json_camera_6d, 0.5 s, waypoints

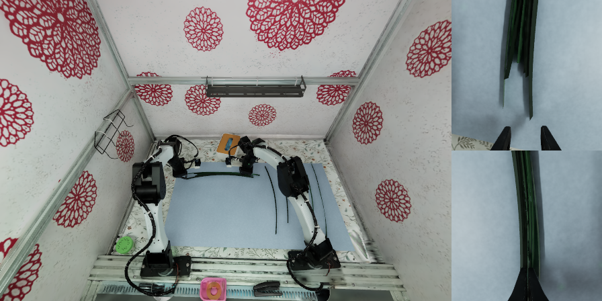R 93 127 1050, -23 63 74, 14 -73 67, 0. L -227 133 1029, 18 59 79, 21 76 -61, 31. Camera 901, -2 -66 -75
{"right": {"position": [0.093, 0.127, 1.050], "rotation": [-0.964, -0.254, -0.078, 0.139, -0.733, 0.666], "gripper": 0.000}, "left": {"position": [-0.227, 0.133, 1.029], "rotation": [0.960, -0.281, -0.014, 0.213, 0.759, -0.615], "gripper": 0.031}}

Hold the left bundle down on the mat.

{"right": {"position": [0.093, 0.127, 1.050], "rotation": [-0.964, -0.254, -0.078, 0.139, -0.733, 0.666], "gripper": 0.000}, "left": {"position": [-0.213, 0.141, 1.039], "rotation": [0.950, -0.311, 0.014, 0.247, 0.729, -0.638], "gripper": 0.029}}
